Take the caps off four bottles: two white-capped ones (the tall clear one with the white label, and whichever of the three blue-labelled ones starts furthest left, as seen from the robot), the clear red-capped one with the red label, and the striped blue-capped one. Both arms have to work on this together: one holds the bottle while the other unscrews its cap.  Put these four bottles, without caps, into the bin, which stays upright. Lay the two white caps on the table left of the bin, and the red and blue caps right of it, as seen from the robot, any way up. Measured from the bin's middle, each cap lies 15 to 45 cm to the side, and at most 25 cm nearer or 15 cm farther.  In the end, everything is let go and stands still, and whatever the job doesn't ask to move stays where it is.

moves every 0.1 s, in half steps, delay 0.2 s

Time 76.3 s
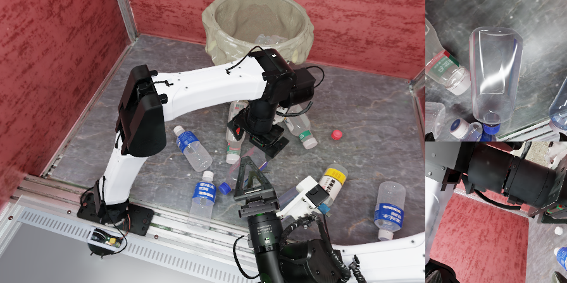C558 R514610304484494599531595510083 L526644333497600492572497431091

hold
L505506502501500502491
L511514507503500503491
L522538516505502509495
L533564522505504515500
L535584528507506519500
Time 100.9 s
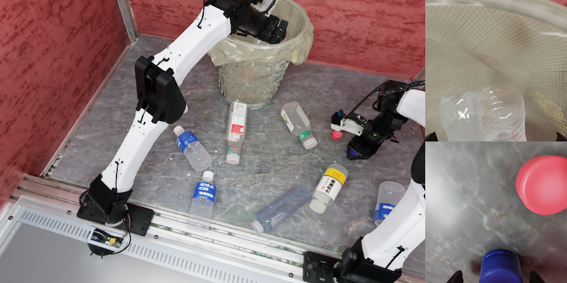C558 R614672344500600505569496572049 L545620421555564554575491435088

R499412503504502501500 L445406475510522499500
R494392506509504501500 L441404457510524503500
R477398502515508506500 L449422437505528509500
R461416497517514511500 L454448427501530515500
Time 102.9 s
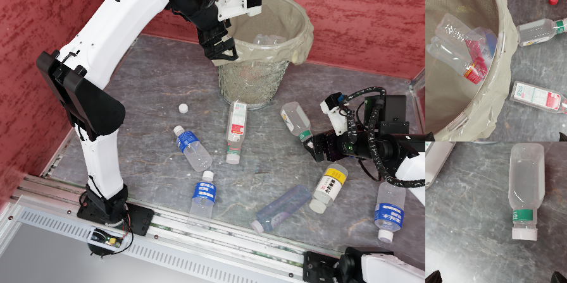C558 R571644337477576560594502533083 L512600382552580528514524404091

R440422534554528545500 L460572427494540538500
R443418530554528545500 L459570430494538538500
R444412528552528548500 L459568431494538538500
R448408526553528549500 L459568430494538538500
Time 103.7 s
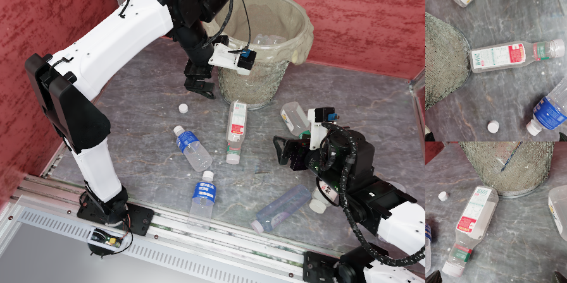C558 R548639336470544585594526520083 L504616366533593514470525408091

R463386502553528562500 L451568430490538539500
R465388495551528563500 L451566432491540541500
R469390490547526564500 L451566432491540541500
R471390484546526567500 L449566433491540541500
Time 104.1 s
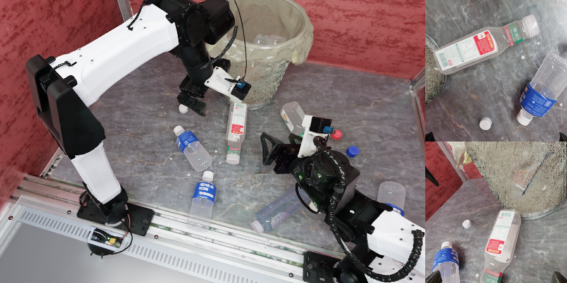C558 R538633335470522593590540519083 L500625358521597509449519416091

R476390479542524568500 L451564432491538541500
R480398477537522565500 L456554439492534537500
R493408481530520557500 L462542452491526530500
R499416484525518553500 L465534459493520528500
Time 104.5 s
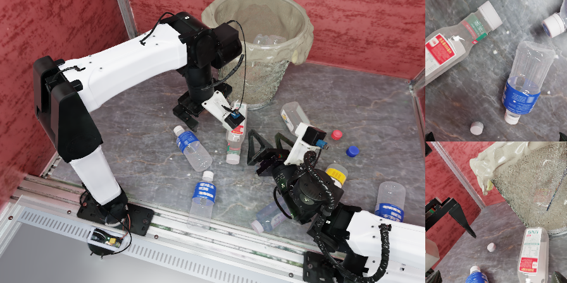C558 R529626332474502597582553521083 L497634351507600507431510428091

R501422485521516548500 L465530461492516526500
R495430485519512542500 L465530461492516526500
R494434489517508538500 L465528461491514524500
R492438490516506535500 L465526466491512522500
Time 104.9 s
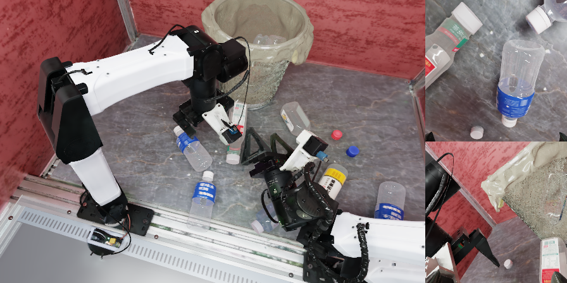C558 R526621329481491598575564520083 L497638347500600507423505436091

R493442492515506531500 L465522467491508522500
R490446489514504529500 L465522467491508522500
R488450489514504527500 L467522465489510523500
R490454489510504524500 L465522466489508523500
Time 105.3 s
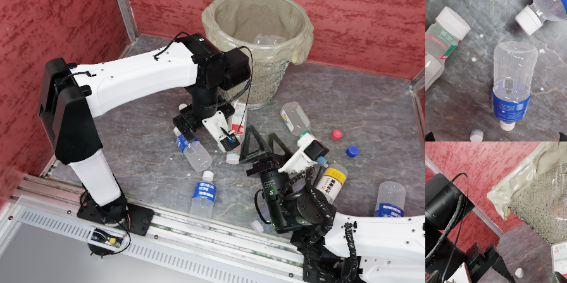C558 R525617328485486598569570520083 L496641346497600508420502440091

R494458494509502520500 L466518469488506521500
R497462497508502518500 L465516472488504519500
R497468499507502514500 L466516474488502519500
R497470497507500514500 L467516473488502519500
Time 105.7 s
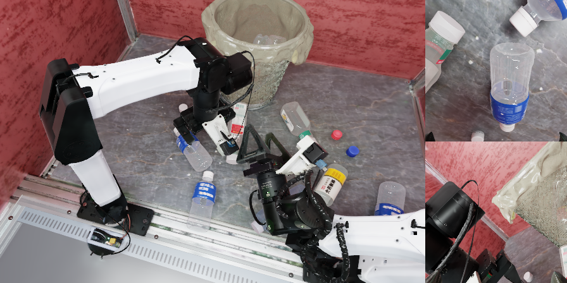C558 R523615327487483598565573521083 L496642344495600509418501443091

R495470498508500512500 L467516473489500518500
R495476498506500511500 L468512475489500517500
R495484498505500507500 L474510479490500514500
R499492498 L481504488493500511500
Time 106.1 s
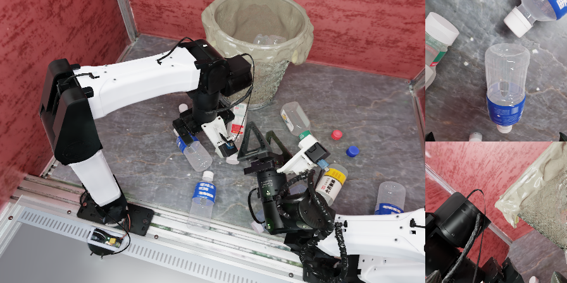C558 R523612327489480597562575522083 L495643343493599507417498444091

L489504491496500506500
L494504496
R498504501 L499504498
R498504501
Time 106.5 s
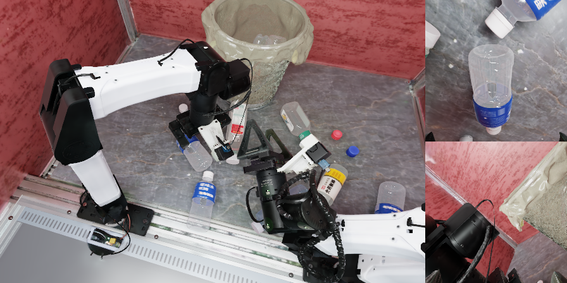C558 R523610327490478597560577524083 L492643341488599504417492444091

R498504501
hold
hold
hold
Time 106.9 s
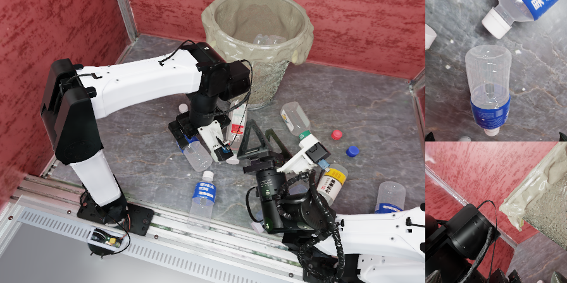C558 R523610327490478597560576523083 L491644341487599504418491444091

L504508501
L506516498499498498500
L511542496497498497500
L517562494494496496500
L521576495495496493500
L526580495497496491500
L527576499498496488500
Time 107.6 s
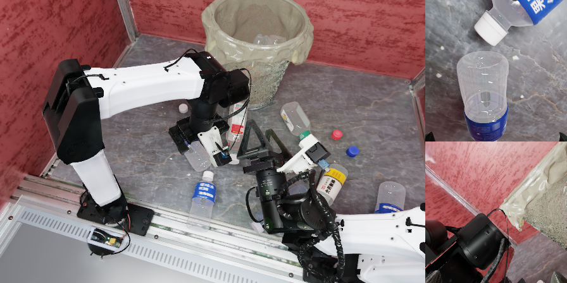C558 R523611327490478597560576523083 L491650340485599501418488444091

L526568502500496487500
L525554504502496487500
L521542505502496489500
L519534506502496489500
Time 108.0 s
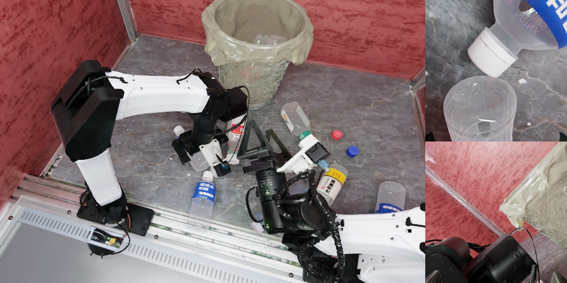C558 R523611327490478597560576523083 L491663338484599498418486445091

L516532503501496491500
L511528502502496493500
L511522502500496494500
L511518502500496494500
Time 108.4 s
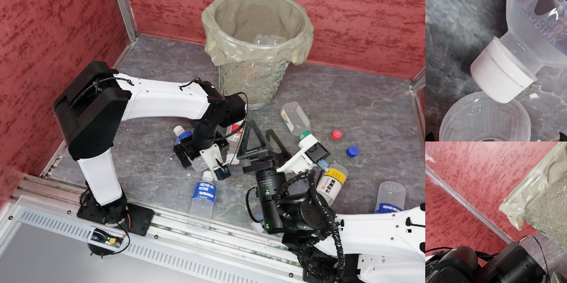C558 R523611327489479597560576523083 L491668338486599499418488444091

L511518502500496494500
L509520501501496496500
L509516501501496496500
L509512501501496496500
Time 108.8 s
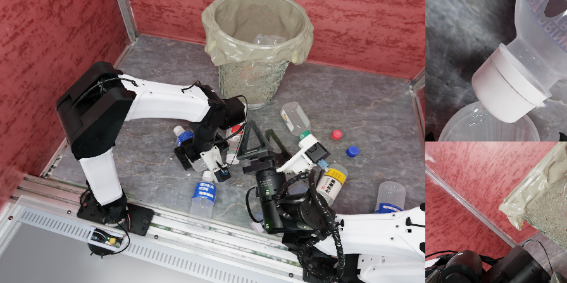C558 R522611327489479597560576523083 L492671338487599499418489444091

L509510501501496496500
L508508499
L506506500
L506504500
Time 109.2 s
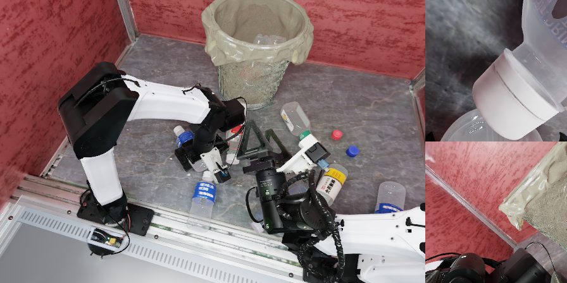C558 R522611327489479597560576523083 L492672338487599500418489444091

L506504500
L506504500
L506502500
L504502499
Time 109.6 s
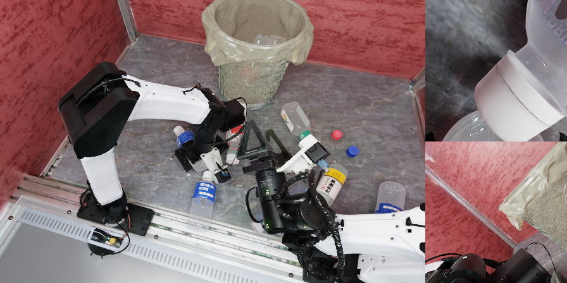C558 R522611327489479597560576523083 L492673338488599500418490444091

hold
hold
hold
hold
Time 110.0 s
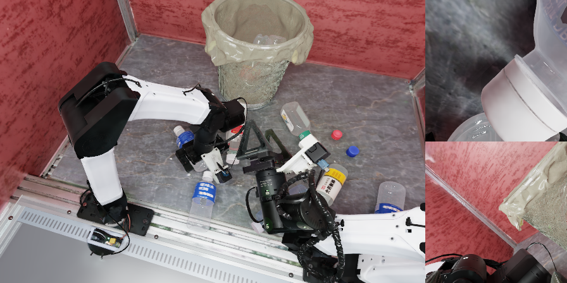C558 R522611327489479597560576523083 L492673338489599500419490443091

L500498500500500500460
L500498500500502500460
L500498500500500500460
L500498500500500500475
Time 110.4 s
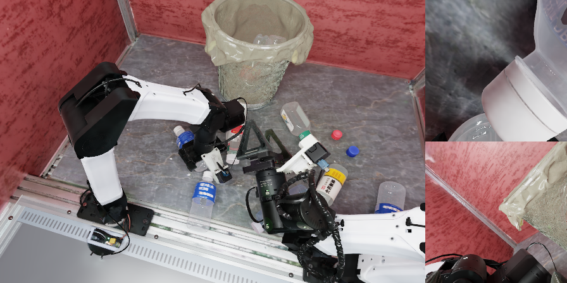C558 R522611327489479597560576523083 L493673338489599499419491443065

L500498500500502500476
L500500500500500500476
L500498500500500500476
L500494500
R498498501 L501490502
R494496502499500503500 L503460503
R490494501498500505500 L508432504500502500490
R486492503498502507500 L510404509499496496490
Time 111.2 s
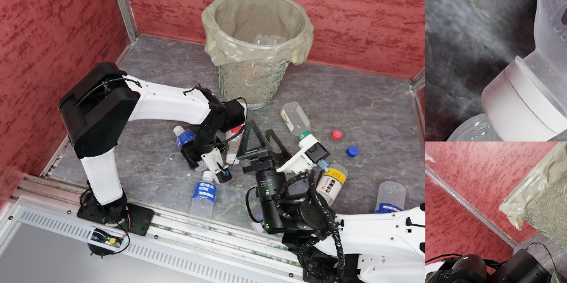C558 R522611327489479597561576523083 L492673338489599499419490443057

R486490503497502510500 L509392514498488494490
R491492503499502509500 L499404509498484494490
R493490505497502510500 L490418514494472496490
R491490505498502511500 L485430518492460494490
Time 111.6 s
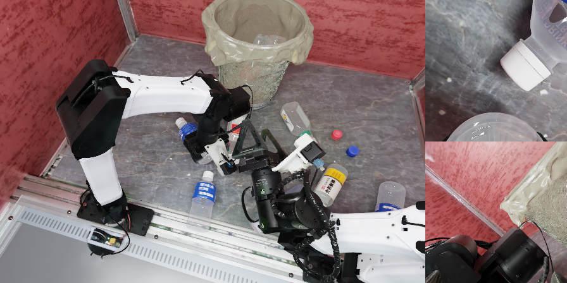C558 R520610327490480597560577522083 L496662340491600499419492442057

R489490504498502511500 L488438525489450491490
R487492505497502510500 L493444528489446487490
R489496504497502510500 L496450525489446487490
R487494506497502510500 L500454523488446485490
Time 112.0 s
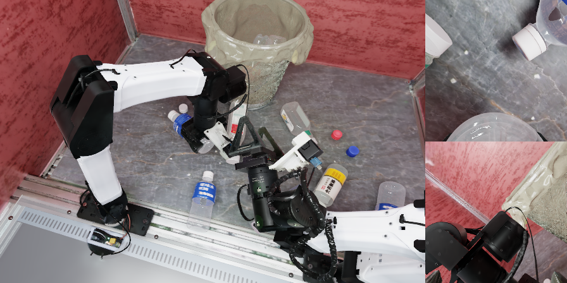C558 R518609328491480598557579521083 L495653344495600494431492428057

R486498507497502510500 L503454522488444485490
R484498508497502510500 L506454523488444485490
R484500508497500510500 L507454525488444483490
R484500508498500511500 L509454526488444483490
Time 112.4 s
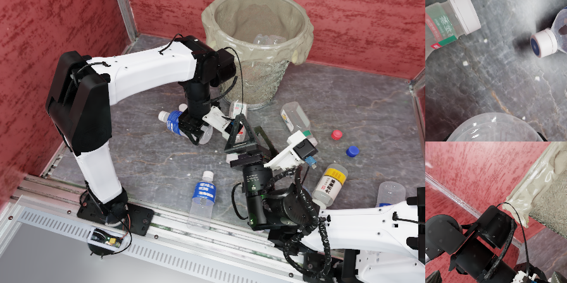C558 R516609329493481598555581520083 L493649348502599488452490413057

R484502510498500511500 L509456526488444483490
R482502510498500511500 L511456526488444483490
R482502510498500511500 L511454526488444483490
R482500510498500511500 L512452528487444481490
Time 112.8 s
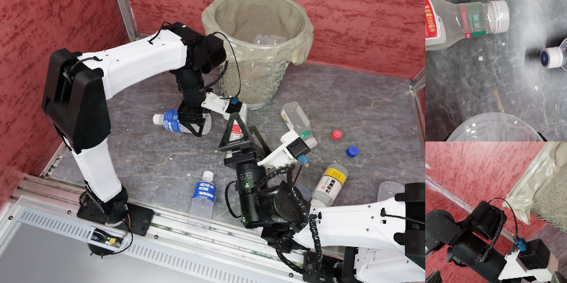C558 R513609330493482598552583519083 L493644352513598484477487404057

R481502513498500511500 L512450530487444481490
R481504513498500511500 L513448531487444481490
R481504513498500511500 L513448531487444481490
R484504514497500510500 L514446533487444481490
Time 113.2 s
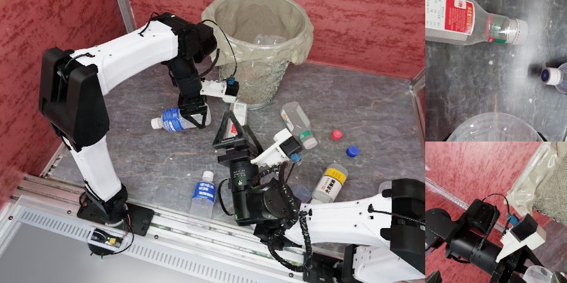C558 R510610331494483598548586518083 L494640356523596482503481402057

R484504514499502511500 L512446534487444481490
R484506514499502511500 L512444536486444479490
R484506516498502511500 L512444536486444479490
R488502515498502513500 L513442538488444479490
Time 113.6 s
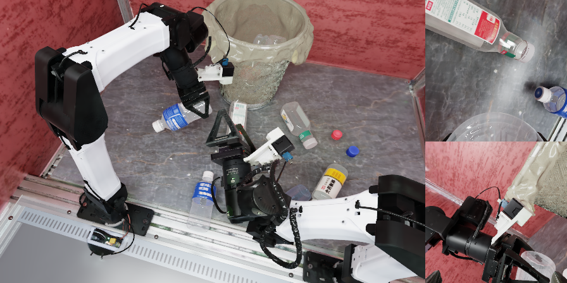C558 R506611333494483598546587518083 L494636360533593483528473408057

R488496515499502515500 L514438542490444478490
R485504518498502511500 L514436546490444478490
R485508518498502511500 L514432548492444475490
R485508518498502511500 L513430550492446475490
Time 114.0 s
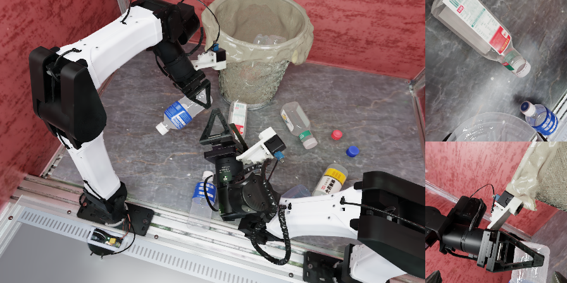C558 R503612334494484599542589517083 L494632363541590484550463422057

R485508518499502511500 L513430550492446475490
R487506517499502511500 L514428552492446475490
R487506517499502511500 L514430554492446475490
R487502517498502513500 L514430554492446475490
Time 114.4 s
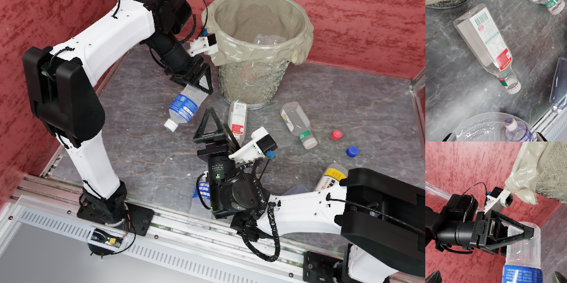C558 R499614335494485599538591516083 L495627368550586489566453441057

R488502519498502513500 L513432557492446475490
R489504518498502511500 L513434555492450477490
R495506516498502507500 L512440547497460480490
R497508516498502505500 L511442543498466482490
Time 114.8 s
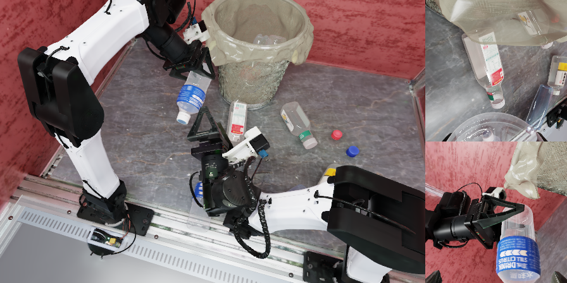C558 R496614337495485599534593516083 L496622373557582495576445465057

R496506514499504504500 L510448541500472483490
R496504514499504504500 L507450540503474484490
R496504514499502504500 L507456540503476484490
R500502513500502506500 L507460538504478486490
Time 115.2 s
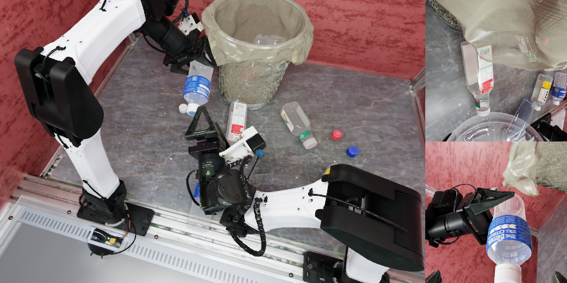C558 R494615338495485599532593516083 L496617377561579500578440481057

R500500513500502506500 L507458538504480486490
R498502513500502506500 L507456538506480485490
R500500513500502506500 L506460536508486487490
R502498512 L504466530509490489490
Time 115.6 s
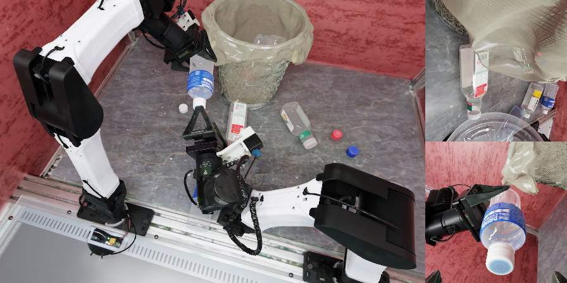C558 R493616338495486599531594515083 L497616379562578503578438492057

R503498509 L505468528511494490490
R505498509 L505470526514496491490
R505500509 L505470526514498491490
R505500509 L504470524514498491490
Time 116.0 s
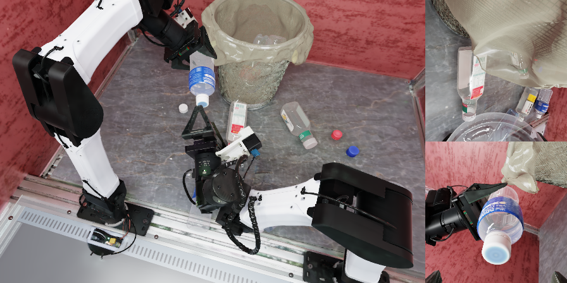C558 R493616339495485599530594515083 L497615380563577505578437497057

R505500509 L505472521512500492490
R502498506 L505482513509500495490
L505490507
L501500502
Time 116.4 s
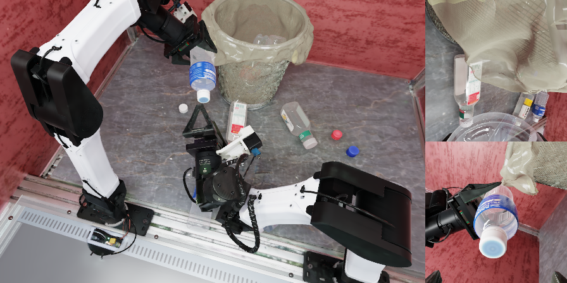C558 R493616340496485599529595515083 L497612382566575509576435494057

hold
hold
R500496517
R498490532
R496492531
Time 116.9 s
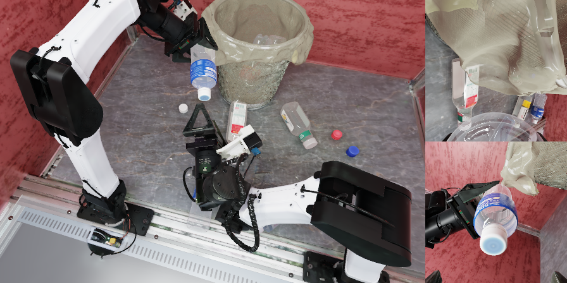C558 R493616340497485599528595515083 L498611383566574510575434493057

R491494530
R488498525500494494500
R486498526500494494500
R488496525501494496500
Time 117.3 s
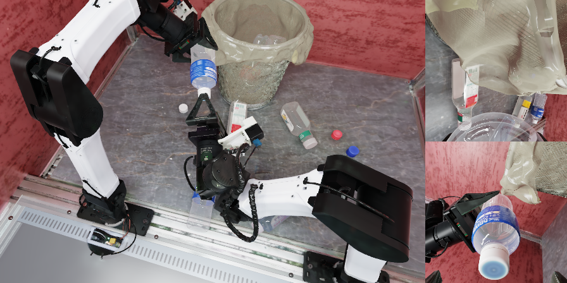C558 R495614346500485599527595514083 L498611383566574510575434493057

R488498521499494496500
R487500517499494496500
R487500517499494496500
R489498517
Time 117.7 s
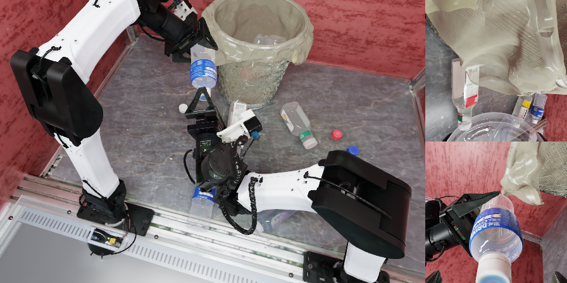C558 R494613349499485599528595514083 L498611383566574510575434493057

R491498516
R491500510
R491500505
R490500501
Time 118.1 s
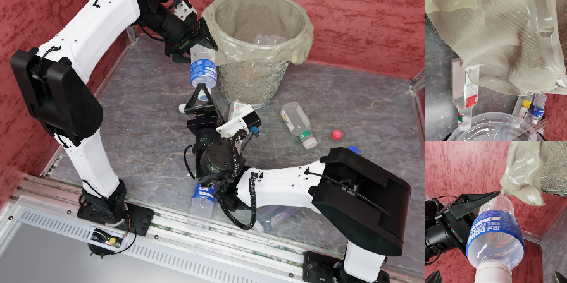C558 R494613352499486599528595514083 L498611383566574510575434493057

R492500501
R492500501
R494500500
R494498500
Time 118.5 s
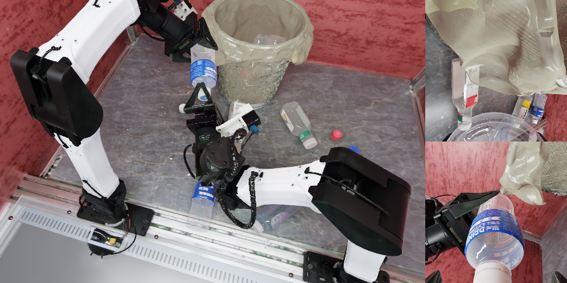C558 R493613352498486599529595514083 L498611383566574510575434493057

R496498501
hold
hold
R500500500500500500460
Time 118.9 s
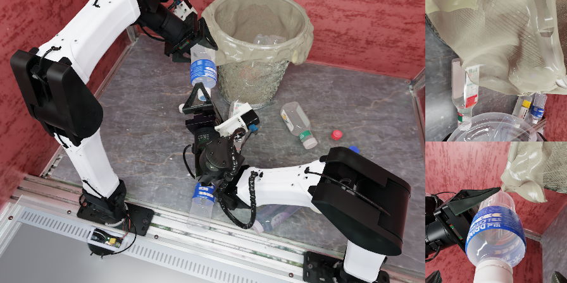C558 R492613352496486599529595514083 L498611383566574510575434493057

R502500499500500500460
R502500499500500500460
R502500499500502500472
R502500499500502500481
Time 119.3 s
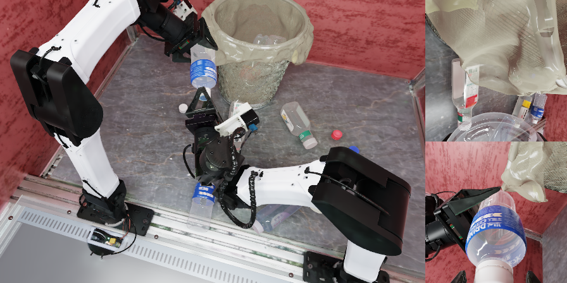C558 R492613352496486599529595515040 L498611383566574510575434493057

R502500499500502500487
R502500499500502500487
R502500499500502500487
R502500499502506476490
R502502499502510451490
R502500499505518410490
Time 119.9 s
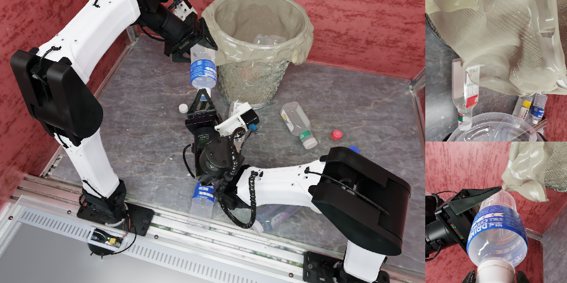C558 R492613352496486599530594515030 L498611383566574510575434493057

R502500499506524377490
R502500499507528356490
R502500499508530345490
R504500499508532341490
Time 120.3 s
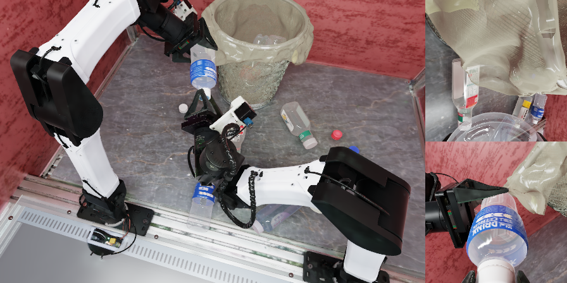C558 R493614353497485599565575513029 L498611383566574510575434494057

R504500499508532339490
R504500499508532339490
R504500499508532339490
R504500501507532337490
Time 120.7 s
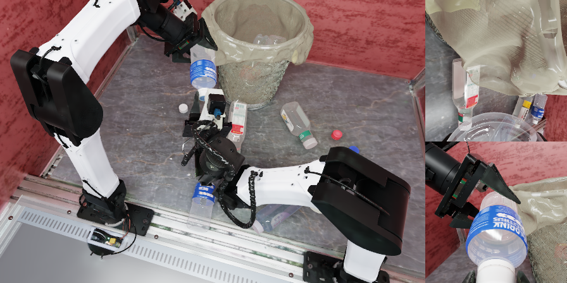C558 R496615353498483599599509504029 L497611383566574510575434494057

R506500500507534337490 L501500496
R507500491506524382490 L502500493
R509502482505516428490 L503500490
R509502482503510465490 L502500493
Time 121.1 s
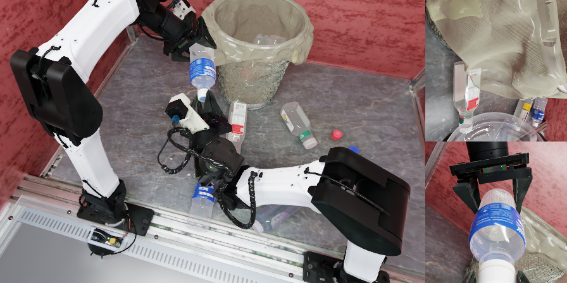C558 R498613352497481598578438490029 L497611384566574512575434494057

R512502481501506485490 L504498494
R514502478501504496490 L506496498
R515504476 L504494501
R514504474 L503494503
